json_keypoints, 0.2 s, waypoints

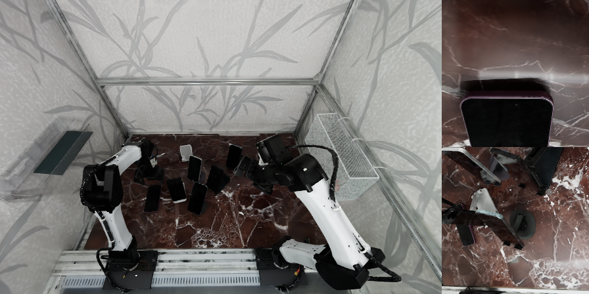R 204 -151 333, 39 42 -82, -27 -80 -54, 93. L 339 287 64, -11 -3 -99, 5 -100 2, 93. Camera -123 -57 890, 64 -1 -76, -1 -100 0
{"right": {"points": [157.0, -201.6, 431.8, 219.2, -106.4, 363.6, 189.0, -196.5, 303.2]}, "left": {"points": [351.7, 290.6, 183.8, 342.1, 231.0, 65.6, 336.0, 344.0, 63.3]}}

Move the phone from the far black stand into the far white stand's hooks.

{"right": {"points": [157.0, -201.7, 431.7, 219.2, -106.0, 363.7, 188.7, -197.4, 302.8]}, "left": {"points": [372.9, 289.4, 243.4, 375.4, 223.0, 128.3, 375.5, 336.8, 119.3]}}
